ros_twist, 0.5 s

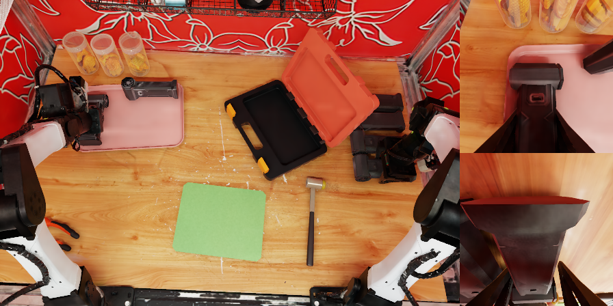R 329 -422 23, -3 12 -99, -100 4 4, 63. L 480 373 23, 60 2 -80, 4 -100 1, 50. Camera -2 -4 852, 41 -1 -91, 0 -100 2

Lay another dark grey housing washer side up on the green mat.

right_twist: {linear: {x: 0.002, y: -0.001, z: 0.068}, angular: {x: -0.02, y: 0.00, z: 0.00}}
right_gripper: {position: 0.063}
left_twist: {linear: {x: -0.043, y: -0.055, z: 0.113}, angular: {x: 0.00, y: 0.01, z: -0.13}}
left_gripper: {position: 0.008}
